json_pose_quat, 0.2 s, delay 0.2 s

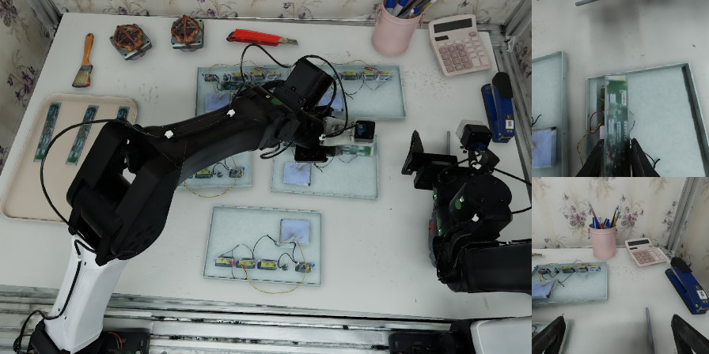R 351 -312 128, 98 -12 -14, -12 -99 2, 95. L 376 -135 64, 13 -64 -75, -95 14 -29, 23. Camera 5 -5 718, 42 1 -91, 0 -100 -1
{"right": {"position": [0.351, -0.312, 0.128], "rotation": [0.046, 0.755, -0.038, 0.653], "gripper": 0.095}, "left": {"position": [0.376, -0.135, 0.064], "rotation": [0.156, 0.575, -0.739, 0.314], "gripper": 0.023}}

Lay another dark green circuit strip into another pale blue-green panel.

{"left": {"position": [0.372, -0.144, 0.047], "rotation": [0.151, 0.576, -0.738, 0.317], "gripper": 0.016}}
